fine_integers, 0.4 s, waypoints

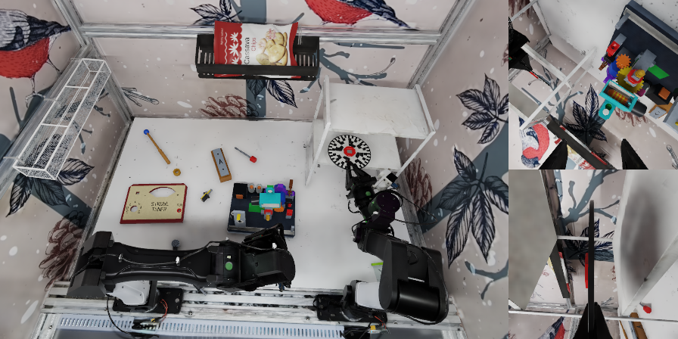R 382 -301 209, 96 27 4, 5 -2 -100, 3. L 156 -60 222, 78 -33 -53, -9 78 -62, 45. Camera -108 -19 932, 54 2 -84, 4 -100 0
38176,-30128,20885,-13103,9587,-10504,283,15624,-5955,22194,-4554,21648,-7001,4516

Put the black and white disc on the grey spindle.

31445,-27942,22400,-14764,6086,-10409,0,15625,-5955,22201,-4562,21642,-7014,4472
